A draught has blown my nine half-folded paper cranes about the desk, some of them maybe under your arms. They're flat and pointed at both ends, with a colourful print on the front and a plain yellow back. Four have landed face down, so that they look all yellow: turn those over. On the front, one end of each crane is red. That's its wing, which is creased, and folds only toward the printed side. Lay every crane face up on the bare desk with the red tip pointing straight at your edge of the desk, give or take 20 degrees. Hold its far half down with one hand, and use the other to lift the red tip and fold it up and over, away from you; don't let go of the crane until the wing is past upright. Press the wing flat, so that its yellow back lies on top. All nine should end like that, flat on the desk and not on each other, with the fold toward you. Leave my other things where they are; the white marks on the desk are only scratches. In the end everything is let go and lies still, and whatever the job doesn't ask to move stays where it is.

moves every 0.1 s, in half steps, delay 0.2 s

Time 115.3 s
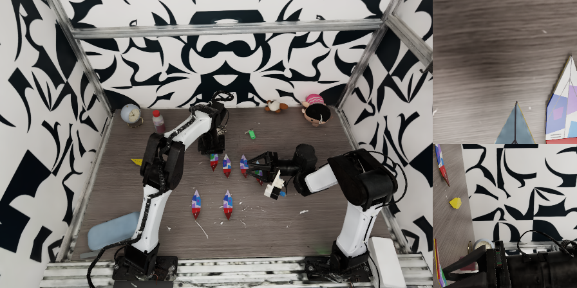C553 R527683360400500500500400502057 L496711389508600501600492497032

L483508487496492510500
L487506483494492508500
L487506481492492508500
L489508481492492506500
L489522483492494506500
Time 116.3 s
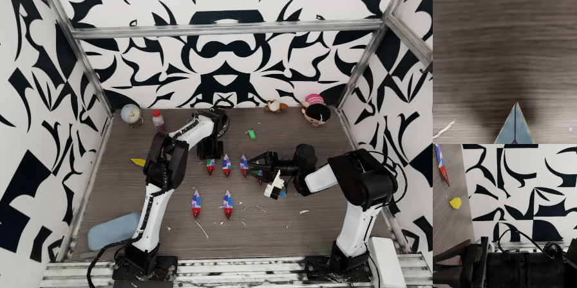C553 R527683360400500500500400502057 L493716387501600499600499501032

L500522498
L500520498
L498516496498500502517
L498514496498500502517
L498512496498500502511
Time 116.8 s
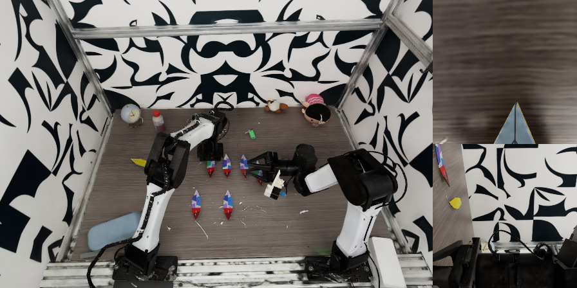C553 R527683360400500500500400502057 L493719388501600500600499501035

L498512494
L496512494
L496510494
L498482496
L500454500
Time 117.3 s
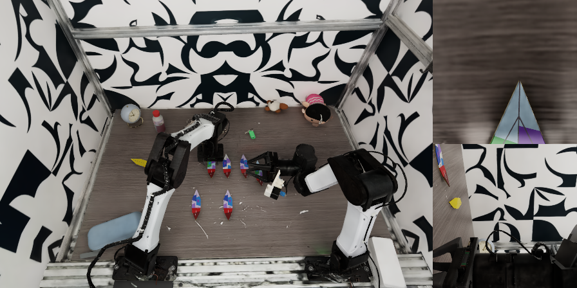C553 R527683360400500500500400502057 L493720387500600499600500501048

L484428499500492500509
L470406505502486498509
L458398502502480498505
L436400503504472498500
L420404506508462496500
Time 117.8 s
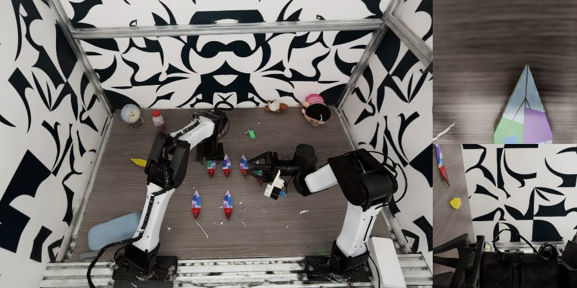C553 R527683360400500500500400502057 L491716386499600495600502504057

L424420504508464496500
L416444496504460498500
L416462492502460498500
L424470492502464498500
L422468498506462498500
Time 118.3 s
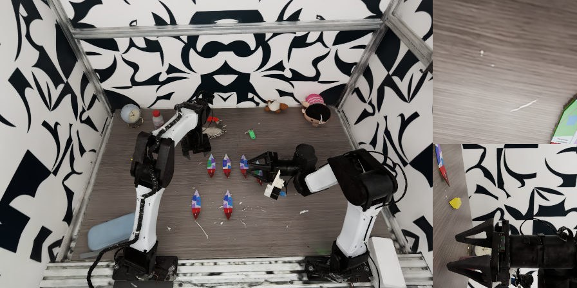C553 R527683360400500500500400502057 L478707387500600497597501525057

L422462504510460496500
L432462505510464496500
L424462506510462496500
L422464508510460498500
L430466505510464498500
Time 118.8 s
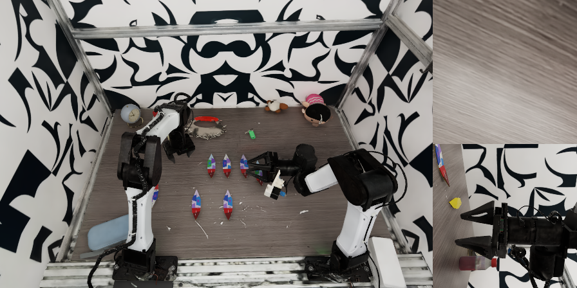C553 R527683360400500500500400502057 L462708385500600494588503548057

L426460503510462498500
L422454502510462498500
L430452503510464498500
L424452500508462498500
L426454499508462498500
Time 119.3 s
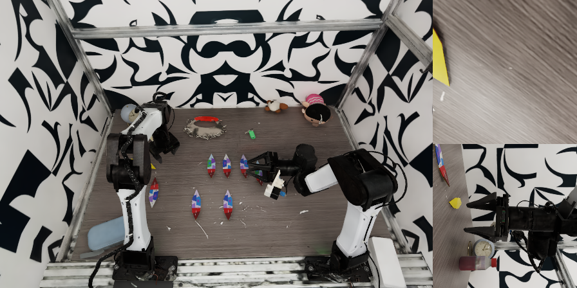C553 R527683360400500500500400502057 L447707386500600496574503567057

L430452499508466498500
L436450501508468500500
L448450504510474500500
L458452506510478500500
L464458502508482500500
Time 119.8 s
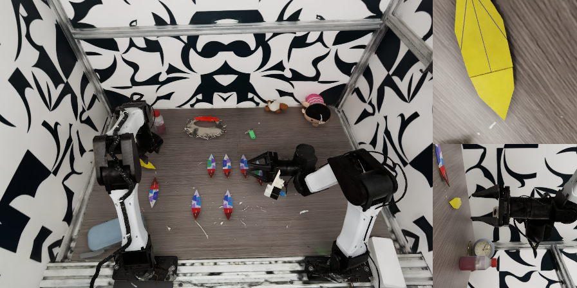C553 R527683360400500500500400502057 L432705385501600496557503582057

L468458503508484500500
L478460503506488500500
L480462501506490500500
L480464503506490500500
L476468501506488500500
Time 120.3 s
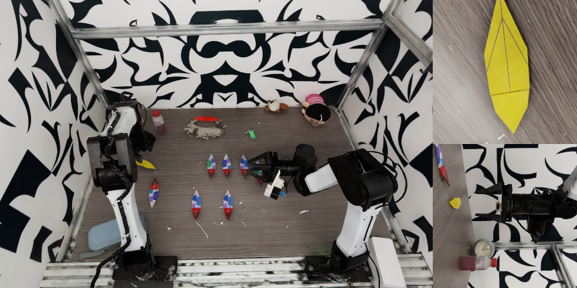C553 R527683360400500500500400502057 L427703385501600497548502588057

L474470501506488500500
L478470501504490500500
L484472501504494500500
L490472504504496500500
L492476500
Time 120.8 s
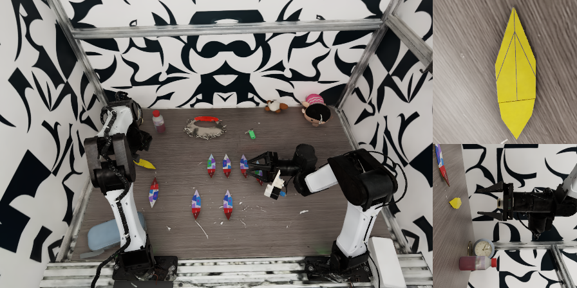C553 R527683360400500500500400502057 L424702385501600498544502590057

L492476500
L492478500
L494480502
L496484500
L500488500
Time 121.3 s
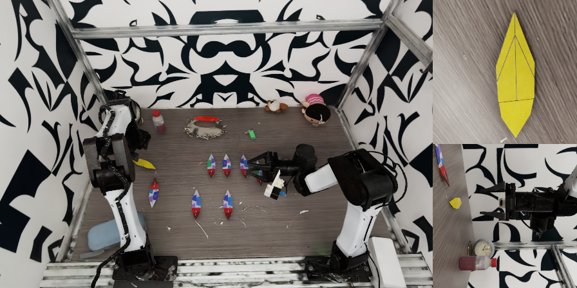C553 R527683360400500500500400502057 L423701385501600498543501590057

L502490500
L502492500
L500492502
L500492502
L500492502
L500496502
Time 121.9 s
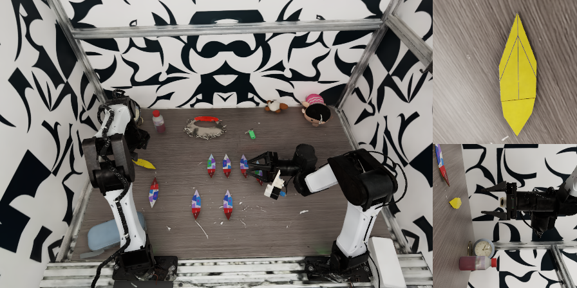C553 R527683360400500500500400502057 L423700385501600498542501591057

hold
hold
hold
L506530502502498498516
L510558504502496498516
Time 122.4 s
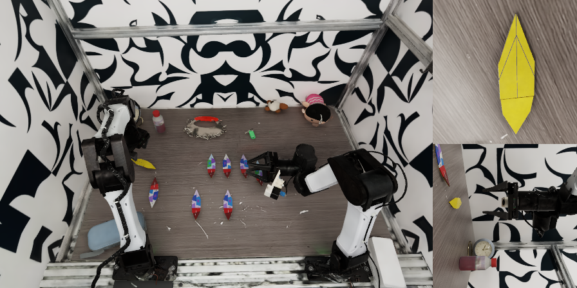C553 R527683360400500500500400502057 L423699385501600499542501591057

L512582503500496498508
L514586505
L512578511502498498500
L510562510
L510560506
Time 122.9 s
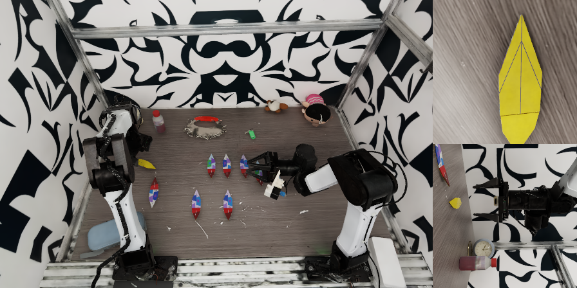C553 R527683360400500500500400502057 L423708385501600501540499592072

L510562502
L510562494492500498500
L510558492490500498500
L510548492490500498500
L510544490492502498500
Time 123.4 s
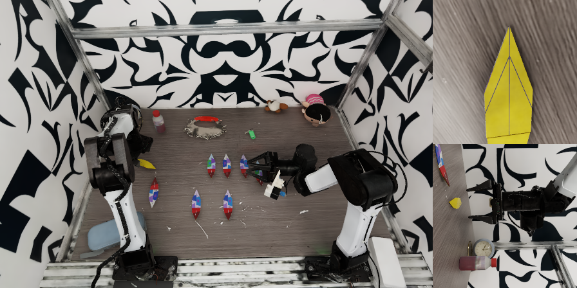C553 R527683360400500500500400502057 L423711387500600504539497592072

L510542490490502498500
L511544488490502498500
L510538490492502498500
L508532492
L506524496
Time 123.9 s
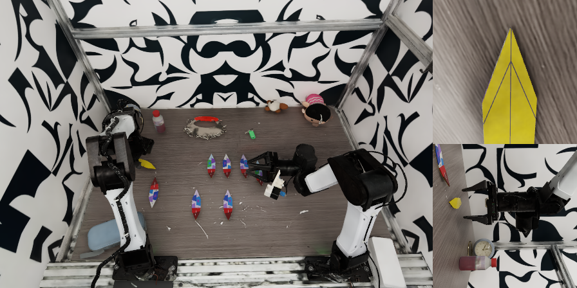C553 R527683360400500500500400502057 L423716386501600501539499592072

L504526498
L504524498
L504526498
L504528496
L506526494
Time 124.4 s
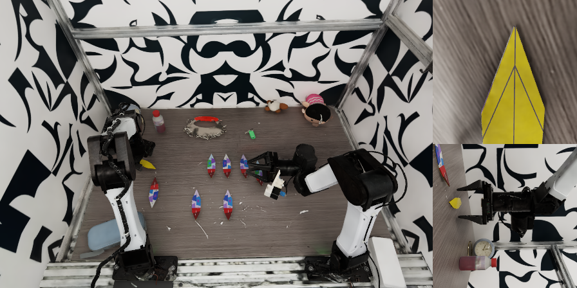C553 R527683360400500500500400502057 L423718386501600501539498592072

L506522496
L504516496
L504514496
L504512496
L504512494
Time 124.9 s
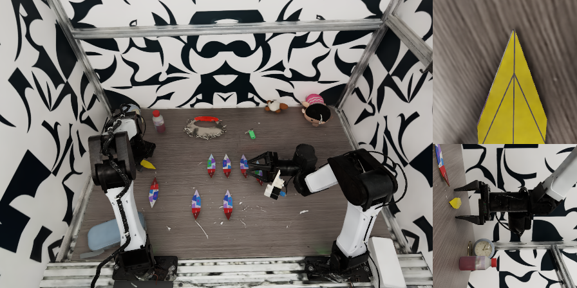C553 R527683360400500500500400502057 L423720386501600502539498592072

L504512494496500500493
L504508496496500500493
L502504498498500500488
L502504498498500500491
L500504498498500500466
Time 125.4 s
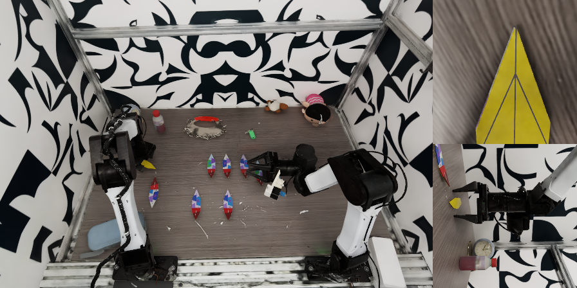C553 R527683360400500500500400502057 L424721386501600501539499592062

L500504498498500500470
L500504498498500500484
L500504498
L500504498
L500504498
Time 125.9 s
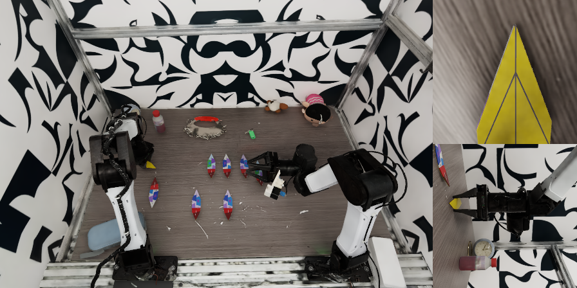C553 R527683360400500500500400502057 L424721386501600501539499592032

L500504498498500500506
L500504498
L500504498
L500504498
L500504498
L500504498
L500504498
hold
L500474498
L500444498
L512418495502504494500
L524396497508506490500
L530392493513508489500
L550390492521514481500
L566396493529520473500
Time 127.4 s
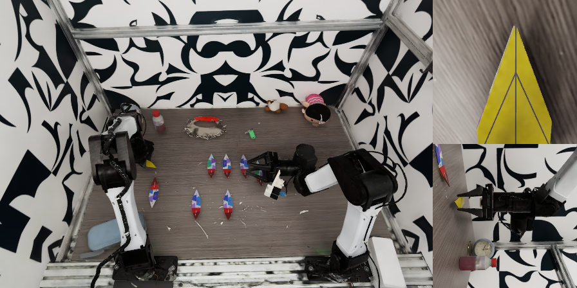C553 R527683360400500500500400502057 L427715384505600497540501592032

L556420493525520475500
R500500500470500501507 L567442487525522471500
R500500500440500501507 L573456489529524469500
R500500500402500501500 L587460486534528464500
R500500500376500502500 L594452494540530460500
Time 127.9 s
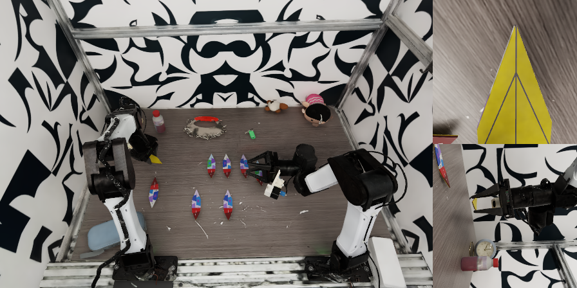C553 R527683360400500500500401511064 L438706380520598505547486587032

R500500500358500501500 L596446504546530458500
R500500500350500503500 L596448504546530458500
R500500500346500503500 L598448505546530458500
R500500500342500503500 L598444505546530456500
R500502500342500503500 L598436507548528456500
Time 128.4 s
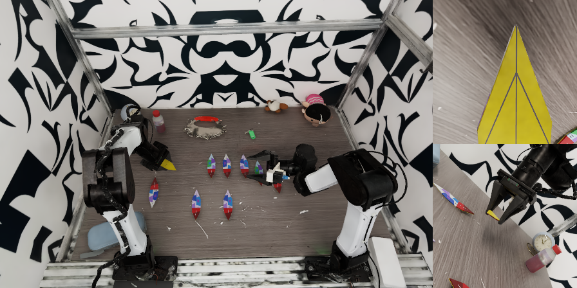C553 R527683360400499501502438579064 L455705374544589512553464577032

R500502500342500503500 L598428505548528454500
R500500500342500503500 L598422503550528454500
R500502500342500503500 L598420503550528452500
R500502500342500503500 L598422501548528452500
R500502500344500503500 L598420501548528450500
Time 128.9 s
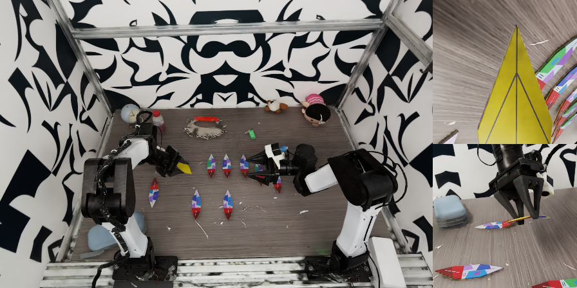C553 R527683360400500503503527596064 L473702370566573517551439561032

R500500500344500503500 L598420501548528450500
R500502500344500503500 L596418498548528450500
R500502500358500501500 L596416498548528448500
R500502500370500502500 L596414498551526446500
R501502528412500502500 L594412498551526446500
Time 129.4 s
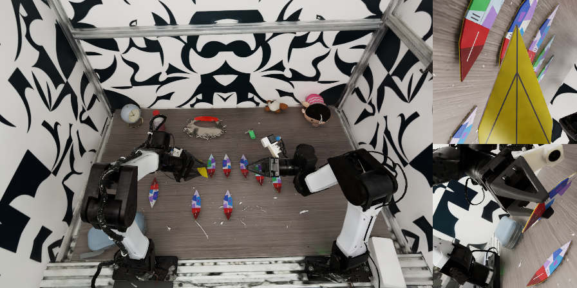C553 R527683360400501503502594535064 L491698366584552515542420544032

R499500554446498501500 L594412498551528446500
R500502552474498501500 L594414498553528446500
R502508534486498499500 L592422494551528446500
R502514508490498500500 L585424490548526448500
R500514502494496500500 L574418491550524450500
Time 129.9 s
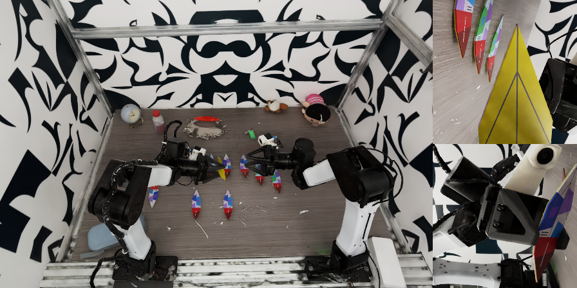C553 R527682367400501503501600500064 L510695363596526509523406526032

R500512502 L548416496546518460500
R500512502 L534418496544514466500
R500506502 L526422497539512470500
R492500504 L518436499535508478500
R484496503 L514444499531508481500
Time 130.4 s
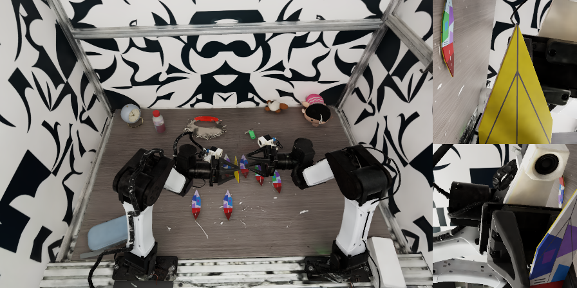C553 R527684366400502502502600496064 L520692361600508502508401514032

R486496503 L506442504529504485500
R490498502 L504446506527504487500
R490498500 L504452506525504489500
R490498500 L504454506525504489500
R490498500 L502458504522502491500
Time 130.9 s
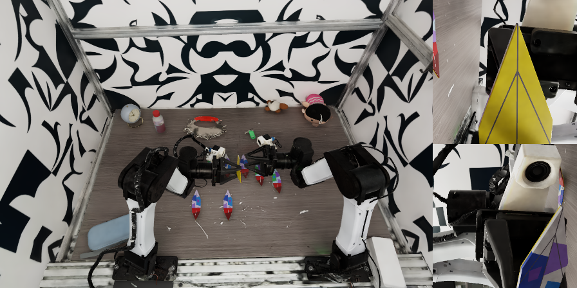C553 R526684367400502502502600496064 L522690360600504500504401511032

R490498502 L500470502516500493500
R484498501 L498478500510500496500
R480498503 L498484502508500498500
R478498503 L500488502
R480498503 L500490502
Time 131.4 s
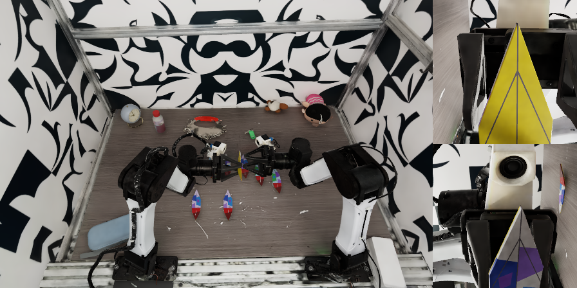C553 R524684367400502501501600497064 L522686361600501499501400503032

R488498503
R488500503
R486500503 L500506500
R486500503 L500506500
R490500504498502500492
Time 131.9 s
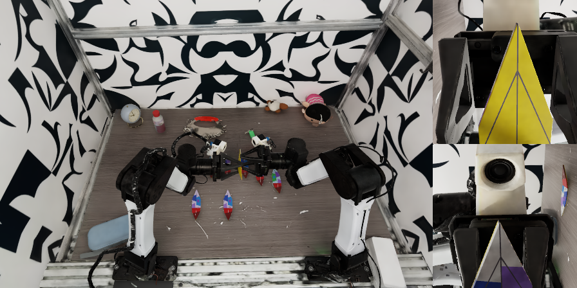C553 R521684367400501501501600498064 L522684361600500498500400500032

R496500504498502500492
R498502504498502498488
R498502504500502498492
R498502502500502498489
R498502502500500500493
